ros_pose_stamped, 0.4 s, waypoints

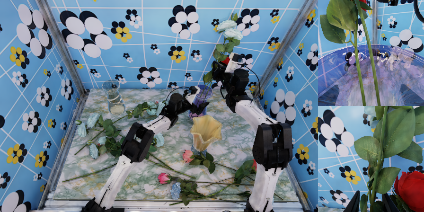R 630 -221 333, 97 24 9, 25 -91 -33, 34. L 554 -161 164, 50 -87 2, -87 -50 -1, 92. Camera -114 67 888, 64 0 -77, 1 -100 0
right_pose: {position: {x: 0.6297, y: -0.2206, z: 0.3333}, orientation: {x: -0.674, y: 0.032, z: -0.708, w: 0.208}}
right_gripper: {position: 0.0335}
left_pose: {position: {x: 0.5541, y: -0.1609, z: 0.1641}, orientation: {x: 0.606, y: -0.353, z: 0.618, w: 0.356}}
left_gripper: {position: 0.0916}

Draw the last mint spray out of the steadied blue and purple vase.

right_pose: {position: {x: 0.6321, y: -0.2173, z: 0.3239}, orientation: {x: -0.681, y: 0.028, z: -0.701, w: 0.208}}
right_gripper: {position: 0.0342}
left_pose: {position: {x: 0.5542, y: -0.1625, z: 0.1586}, orientation: {x: 0.615, y: -0.350, z: 0.611, w: 0.355}}
left_gripper: {position: 0.0922}
